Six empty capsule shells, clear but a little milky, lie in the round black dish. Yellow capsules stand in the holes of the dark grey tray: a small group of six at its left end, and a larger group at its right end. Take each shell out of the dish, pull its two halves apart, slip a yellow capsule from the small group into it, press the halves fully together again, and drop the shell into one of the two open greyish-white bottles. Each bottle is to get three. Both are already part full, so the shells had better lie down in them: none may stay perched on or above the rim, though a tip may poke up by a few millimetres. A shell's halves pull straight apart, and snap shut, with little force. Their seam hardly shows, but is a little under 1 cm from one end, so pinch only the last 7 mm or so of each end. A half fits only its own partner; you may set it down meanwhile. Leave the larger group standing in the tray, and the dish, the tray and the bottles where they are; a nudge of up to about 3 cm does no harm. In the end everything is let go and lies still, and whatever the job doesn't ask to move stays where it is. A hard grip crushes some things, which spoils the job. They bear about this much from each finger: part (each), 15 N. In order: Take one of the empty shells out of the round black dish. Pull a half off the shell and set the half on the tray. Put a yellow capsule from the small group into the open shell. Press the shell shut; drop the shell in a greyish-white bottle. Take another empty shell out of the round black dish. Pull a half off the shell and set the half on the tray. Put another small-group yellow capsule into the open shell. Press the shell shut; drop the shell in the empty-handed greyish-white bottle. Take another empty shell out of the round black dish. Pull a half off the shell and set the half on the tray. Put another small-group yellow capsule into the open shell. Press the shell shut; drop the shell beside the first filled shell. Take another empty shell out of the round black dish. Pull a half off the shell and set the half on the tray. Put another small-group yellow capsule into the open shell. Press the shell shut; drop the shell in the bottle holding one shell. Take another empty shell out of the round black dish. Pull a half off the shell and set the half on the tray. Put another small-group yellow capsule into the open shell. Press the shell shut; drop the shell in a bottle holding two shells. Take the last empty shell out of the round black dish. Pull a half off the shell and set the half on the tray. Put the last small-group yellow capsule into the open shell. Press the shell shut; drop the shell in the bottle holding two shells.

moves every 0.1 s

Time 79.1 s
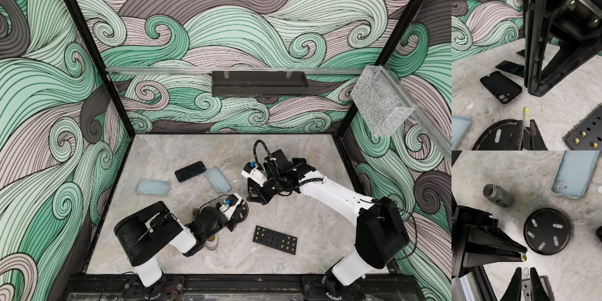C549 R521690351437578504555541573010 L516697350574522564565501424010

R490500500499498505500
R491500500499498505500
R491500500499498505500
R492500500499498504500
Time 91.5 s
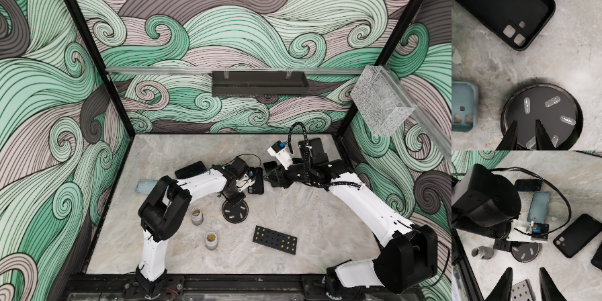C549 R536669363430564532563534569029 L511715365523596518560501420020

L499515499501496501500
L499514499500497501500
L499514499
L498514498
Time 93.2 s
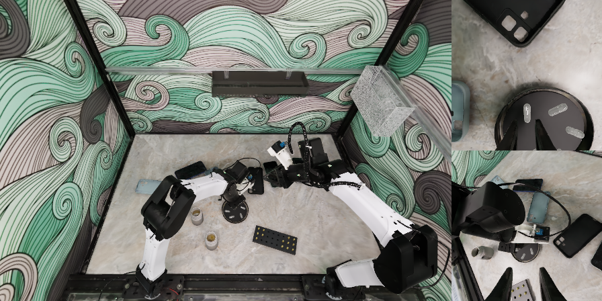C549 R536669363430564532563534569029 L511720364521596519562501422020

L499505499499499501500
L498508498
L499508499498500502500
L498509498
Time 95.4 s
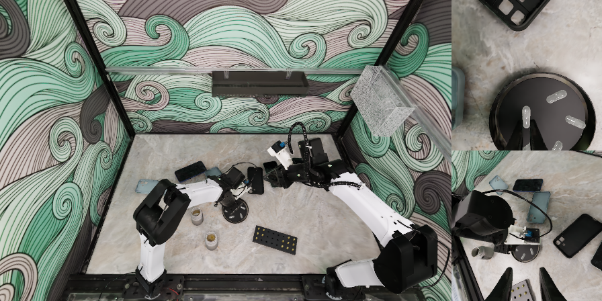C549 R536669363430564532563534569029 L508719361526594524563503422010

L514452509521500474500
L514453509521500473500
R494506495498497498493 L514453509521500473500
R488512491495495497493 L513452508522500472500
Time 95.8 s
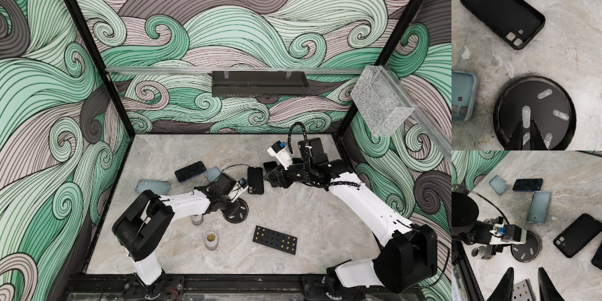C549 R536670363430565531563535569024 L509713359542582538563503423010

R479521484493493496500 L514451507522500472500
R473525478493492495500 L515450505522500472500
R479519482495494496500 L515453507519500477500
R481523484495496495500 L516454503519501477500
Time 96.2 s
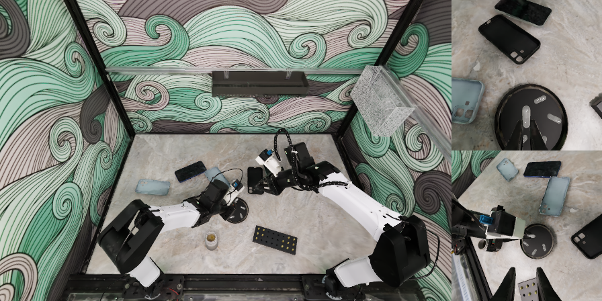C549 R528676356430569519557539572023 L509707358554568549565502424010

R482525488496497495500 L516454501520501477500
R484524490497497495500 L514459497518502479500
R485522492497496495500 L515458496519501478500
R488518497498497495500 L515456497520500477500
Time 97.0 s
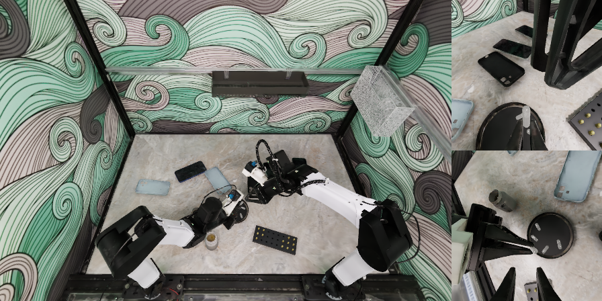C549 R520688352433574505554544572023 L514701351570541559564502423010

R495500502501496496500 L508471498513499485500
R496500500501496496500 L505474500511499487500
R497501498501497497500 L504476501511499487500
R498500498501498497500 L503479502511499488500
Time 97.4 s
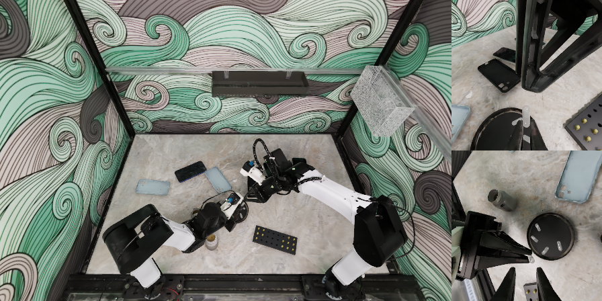C549 R519689352434575503553544573023 L515701350572534561564502424010

R498500499502498498500 L503482501510499488500
R498500499502498498500 L503479501509499489500
R498500500502498498500 L503474503509499490500
R498499500502498498500 L503472503508500491500
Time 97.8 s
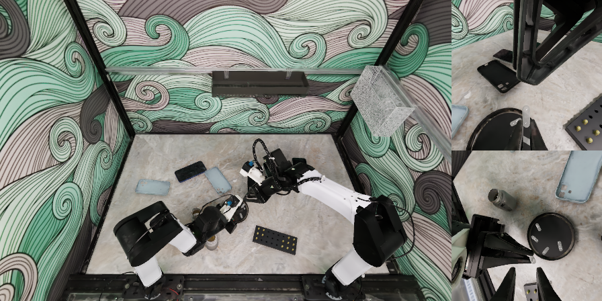C549 R519690352434575502553544573023 L515702349572530562565502424010

R498499500502498498500 L502476503507500492500
R498498500502498498500 L502478502506500493500
R498498500502498498500 L502479502506500493500
R499498500 L501482501505500494500
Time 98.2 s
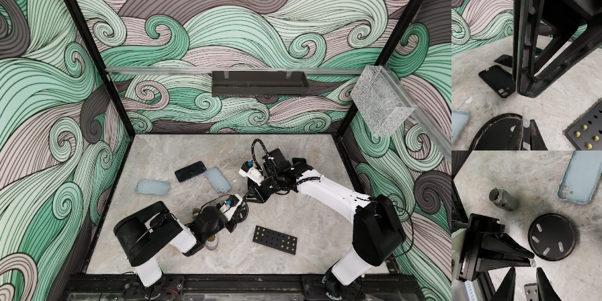C549 R518689352435576502552543574023 L516700350573526563565502424010

L500485501504500495500
R502501501 L500490500503500497500
L500492501
L500495501
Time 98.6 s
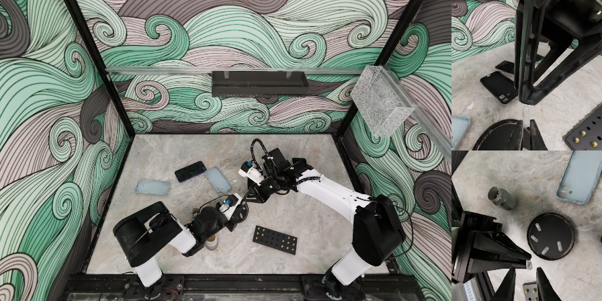C549 R518689352436577502552542574023 L516697350574522564565502424010

L500498500
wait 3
L501497501500500499500
L502492502501500497500
L503491503501500497500
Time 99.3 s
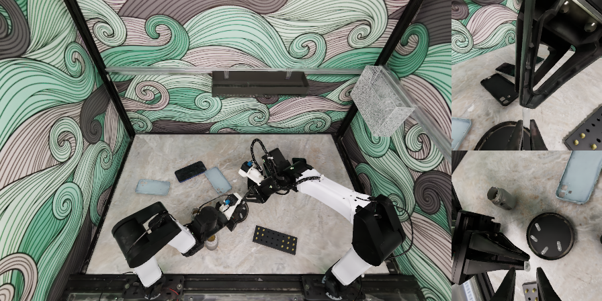C549 R518689352436577502552542574023 L516696350574520564565502424010

L503490503502500496500
L504491502501500496500
L504491502501500497500
L504493502
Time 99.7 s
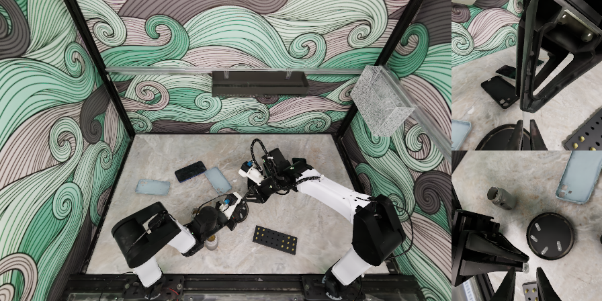C549 R518689352436577502552542574023 L516695350574519564565501424010

L503494503
L503495503
L503496503
L503496503
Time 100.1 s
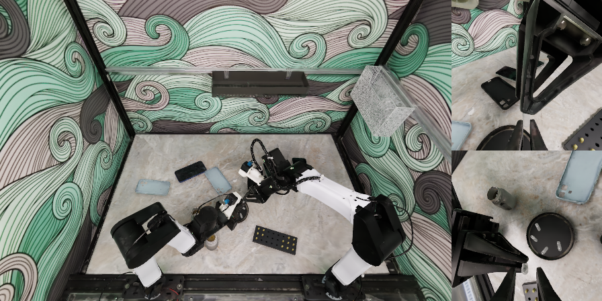C549 R518689352436577502552542574023 L516694350574518564565501424010

L503497503
L502498502
hold
hold
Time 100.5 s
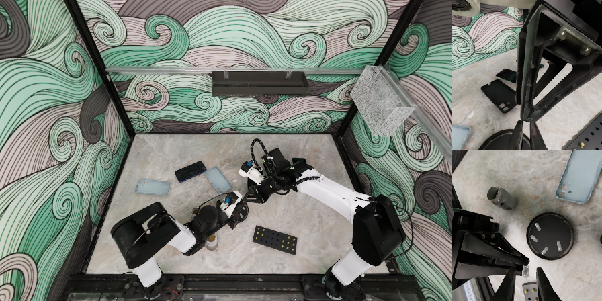C549 R518689352436577502552542574023 L517693351575517564565500424010

hold
hold
hold
hold
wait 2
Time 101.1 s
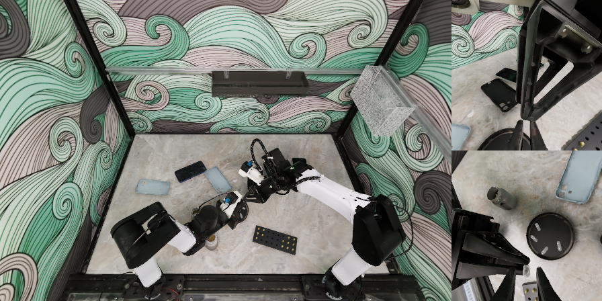C549 R518689352436577502552542574023 L517693351574517564565500424010

R500499500500500500486
R500499500500500500486
R500499500500500500493
hold
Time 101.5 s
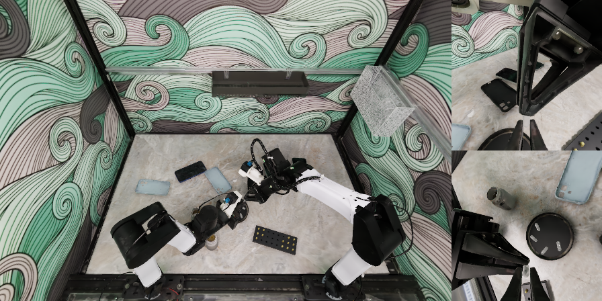C549 R518689352436577502552541574009 L517693351574517564565500424010

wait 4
R501495502500501501500 L500504500499500501500
R502491504 L499508499498500502500
R503485505 L498512499497500504500
R504480506 L498516498496500505500
R506477507 L497517497496500505500
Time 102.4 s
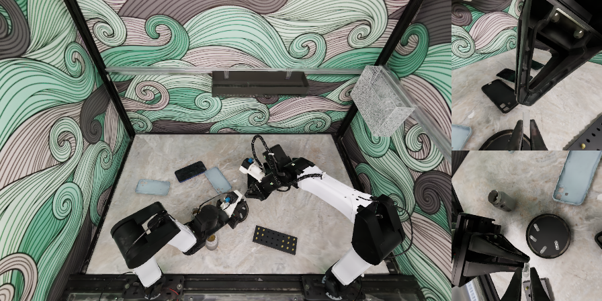C549 R519686353437577503554542573009 L517693351574517565566501425010

R507477506 L496516496497501505500
R517488499500506498500 L496512496498501504500
R526495494500513496500 L496511495499501503500
R531505485501519494500 L497511495499501503500
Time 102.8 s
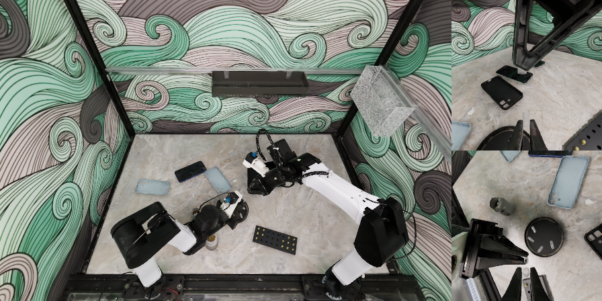C549 R522681355437577508558540571009 L517694351574519565566501425010

R533509482503523493500 L497510495499501503500
R528514483504525492500 L497510495499501503500
R523517486505527492500 L496510496499501503500
R520520486505528492500 L497509496
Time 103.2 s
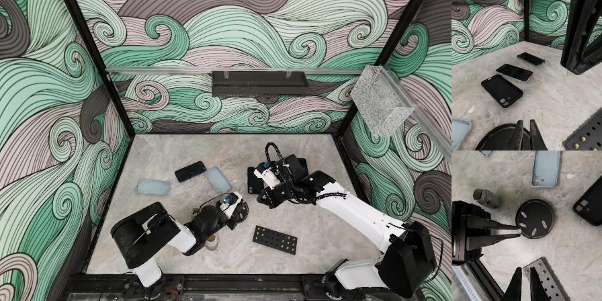C549 R530685346446582521574534558009 L516695350574521564566501425010

R522520487505529492500 L498507497
R522519489505530492500 L500504498
R522518491505531492500 L500503499
R523520491505531492500
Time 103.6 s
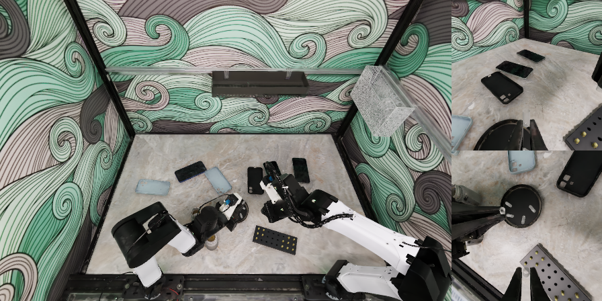C549 R534691338460586532588526540009 L516697350573522564566502424010

R524521490504532492500
R525522490504532492500
R525523491504533492500
R527527491503533491500
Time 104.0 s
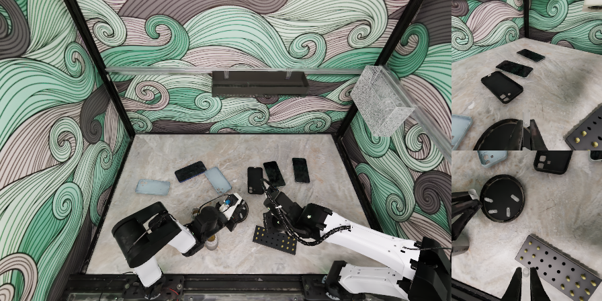C549 R537697332475588541596519518009 L516697350573522564566502424010

R527529491502533491500
R526534495501533490500
R524537497500533489500
R522537501501532489500
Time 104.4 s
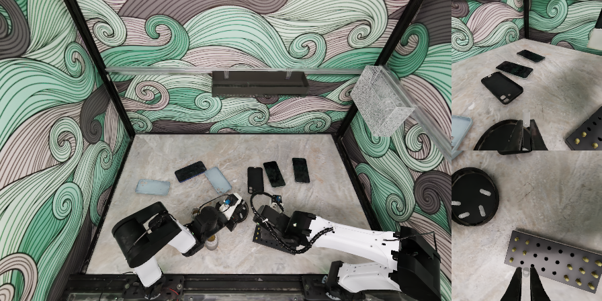C549 R539705329491590542599513495009 L516697350573522564566502424010

R519533503501529490500
R516522504503523493500
R513515506505516496500
R509509506506510498500
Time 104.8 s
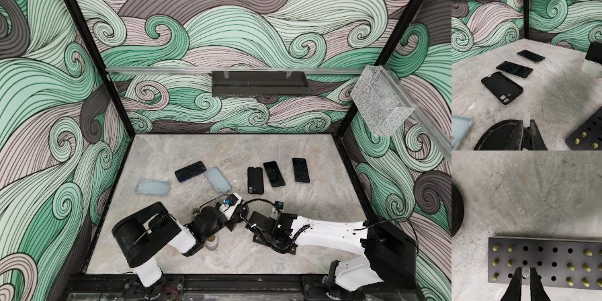C549 R541715329507592539596505472009 L516697350573522564566502424010

R508510506506506497500
R510509505505504496500
R513510503504503494500
R515510502504502493500
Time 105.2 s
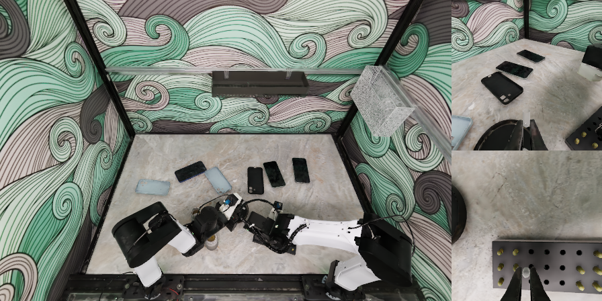C549 R540717329506592539595507469009 L516697350573522564566502424010

R517512502503502492500
R517512501503501491500
R517511501503501491500
R517509501503501492500
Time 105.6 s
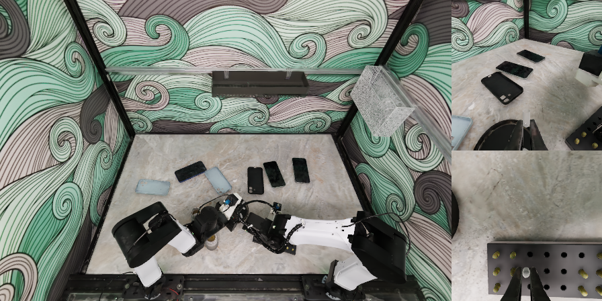C549 R540719329508592539595505469009 L516697350573522564566502424010

R517508501503501492500
R517506501503501493500
R517506501503501493500
R517505501503501493500
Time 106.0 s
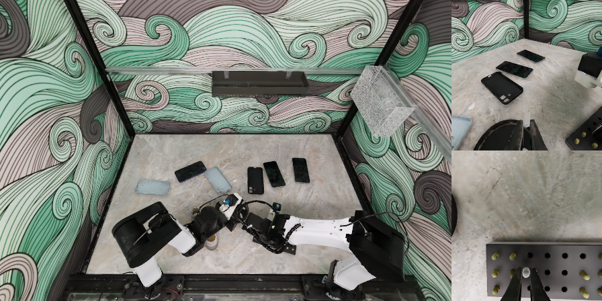C549 R540719329508592538595504469009 L516697350573522564566502424010

R517505501503501493500
R517505501503501493500
R515504501503501494500
R510502501502501496500
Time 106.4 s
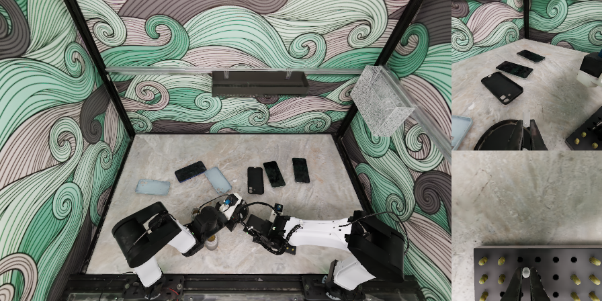C549 R543721329513591540595501468009 L516697350573522564566502424010

R506500501502501497500
R503500501
R502500500
hold
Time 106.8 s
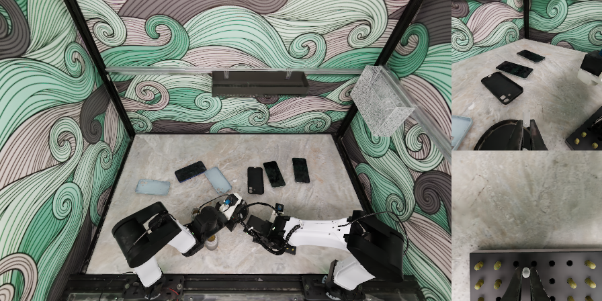C549 R544721330515590541595499468009 L516697350573522564566502424010

hold
hold
hold
hold
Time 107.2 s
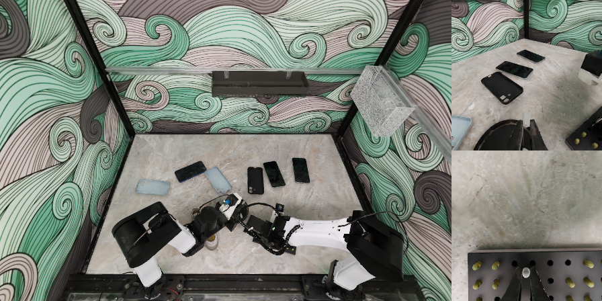C549 R545721330515590541595499467009 L516697350573522564566502424010

hold
R499500499499500501506
R499500500499500501506
hold
hold
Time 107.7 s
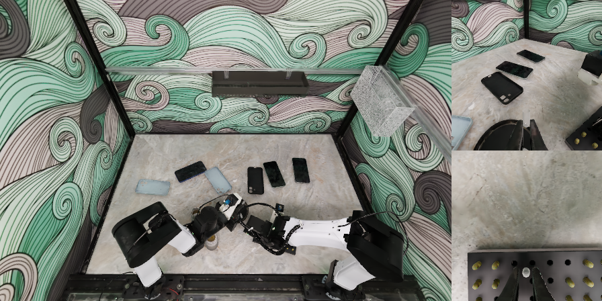C549 R545721330515590541595499467015 L516697350573522564566502424010

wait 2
R497496500501499502500
R495491500501499504500
R494487501502499506500
R493483503503500507500
R488483501502499505500
R484485500
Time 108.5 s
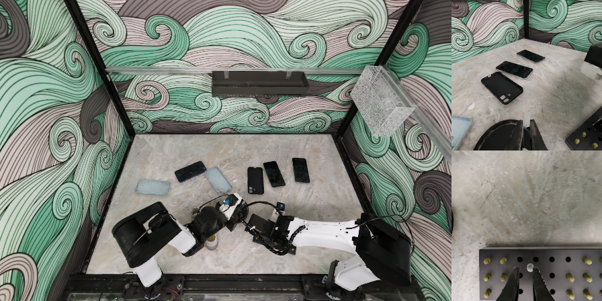C549 R543717330511590543595503468015 L516697350573522564565502424010

R478488499
R475493499500500501500
R483498498
R490504499
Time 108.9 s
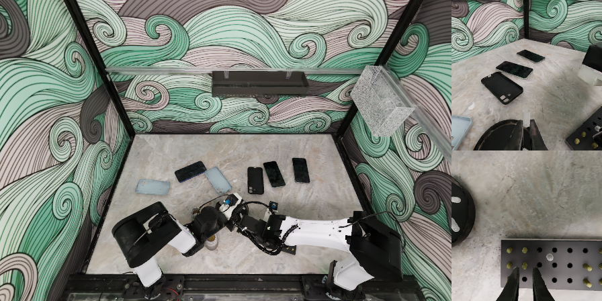C549 R537716330510590543595504469015 L516697350573522564565502424010

R494506500
R494506501500502501500
R494507501500501500500
R494507501
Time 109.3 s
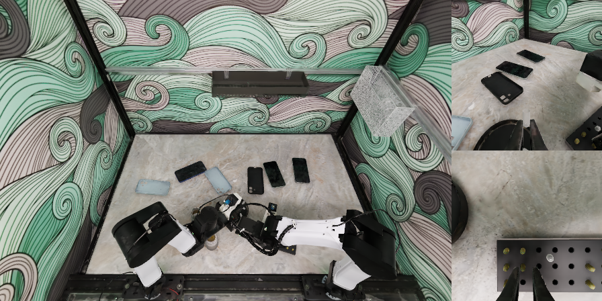C549 R537718329513590542595501468015 L516697350573522564565502424010

R494505502500500501500
R494504502500501501500
R496505501499501500500
R496506501
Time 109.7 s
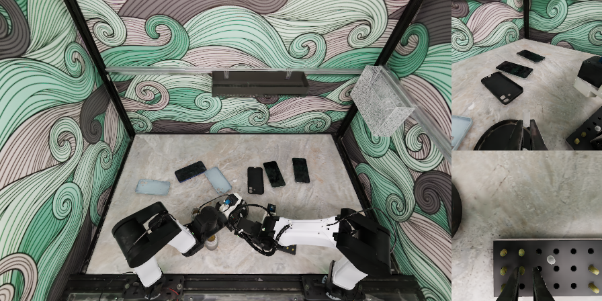C549 R537720329515590541595499468015 L516697350573522564565502424010

R495504502500500500500
R494502502
R495500502
R495499502
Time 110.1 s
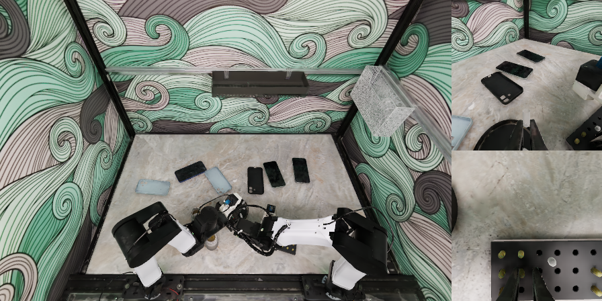C549 R537721329516590541595498468015 L516697350573522564565502424010

R495499502
R495499502
R495499502
R496499501
R497499501
hold
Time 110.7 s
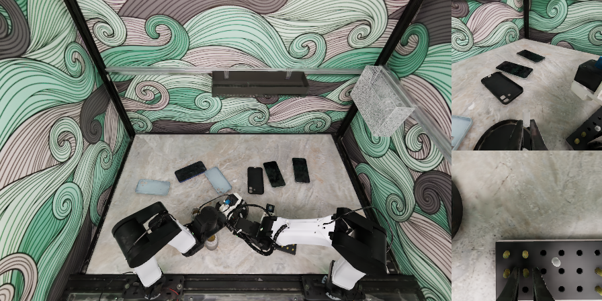C549 R536721329515590541595499468015 L516697350573522564565502424010

hold
hold
hold
hold
R500500500500501500491
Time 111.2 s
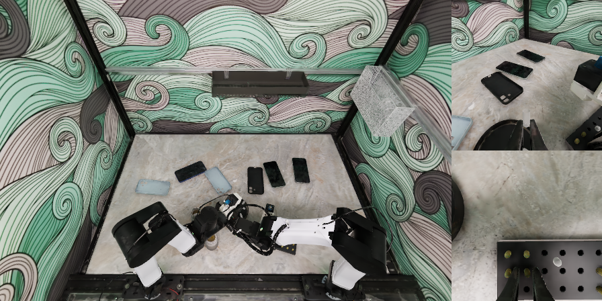C549 R536721330514590541595499468015 L516697350573522564565502424010

R500500499500501500491
hold
hold
hold
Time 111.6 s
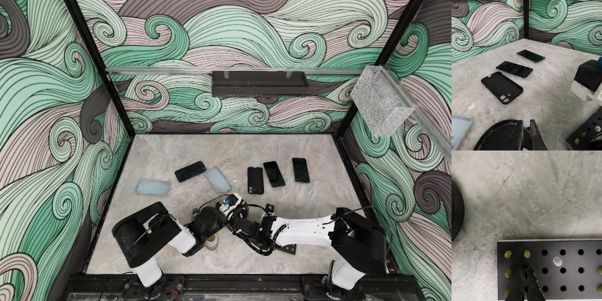C549 R536721329514590541595500468004 L516697350573522564565502424010

hold
R501497500
R502495500500500501500
R502492500
R502490500501499502500
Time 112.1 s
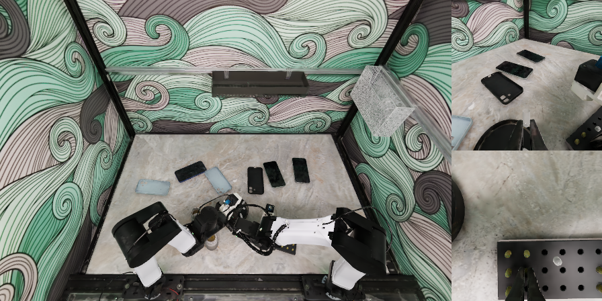C549 R536721329515590541595499468004 L516697350573522564565502424010

R500485500501499504500
R499482500502499505500
R498476500502492505500
R497472500503485506500
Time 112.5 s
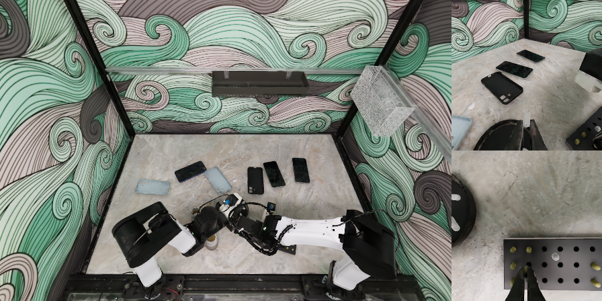C549 R535716330509590543595505470004 L516697350573522564565502424010

R496469499503479506500
R497470499503475506500
R496473500502473505500
R495475502502473505500
